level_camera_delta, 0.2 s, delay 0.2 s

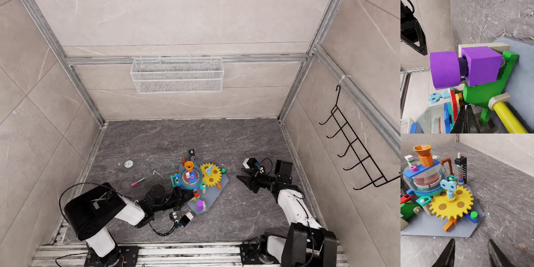R 177 759 393, -74 42 53, 58 -1 81, 39. L -42 829 327, 87 32 37, -29 95 -13, 0. Camera 896, -1 77 64, 100 1 0

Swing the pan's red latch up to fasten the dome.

R500500500500500500501 L504495495482500494500
